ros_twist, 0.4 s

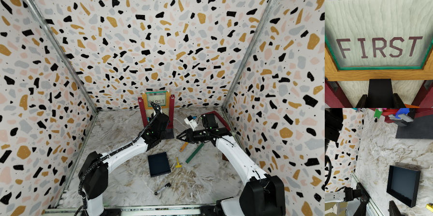R 320 -117 231, 20 84 -50, 24 -54 -81, 28. L 467 4 280, 97 7 -21, 7 -100 -1, 30. Camera -43 -27 865, 68 0 -73, -2 -100 -2

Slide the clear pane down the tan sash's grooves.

right_twist: {linear: {x: 0.000, y: 0.000, z: 0.000}, angular: {x: 0.00, y: 0.00, z: 0.00}}
right_gripper: {position: 0.028}
left_twist: {linear: {x: 0.002, y: 0.002, z: -0.018}, angular: {x: -0.01, y: -0.02, z: 0.01}}
left_gripper: {position: 0.018}
